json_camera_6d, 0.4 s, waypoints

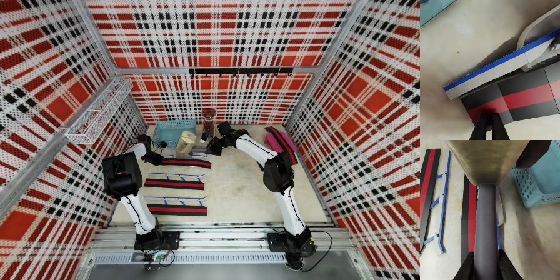R -18 65 829, -72 38 58, 13 -75 65, 24. L -325 142 894, 13 42 90, 88 37 -31, 5. Camera 798, 0 -64 -77
{"right": {"position": [-0.018, 0.065, 0.829], "rotation": [-0.677, -0.544, -0.495, 0.128, -0.750, 0.649], "gripper": 0.024}, "left": {"position": [-0.325, 0.142, 0.894], "rotation": [0.462, -0.827, 0.320, 0.877, 0.372, -0.305], "gripper": 0.005}}

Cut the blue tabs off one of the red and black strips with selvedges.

{"right": {"position": [-0.022, 0.064, 0.836], "rotation": [-0.635, -0.546, -0.546, 0.098, -0.758, 0.644], "gripper": 0.000}, "left": {"position": [-0.325, 0.157, 0.903], "rotation": [0.468, -0.817, 0.337, 0.872, 0.366, -0.325], "gripper": 0.005}}
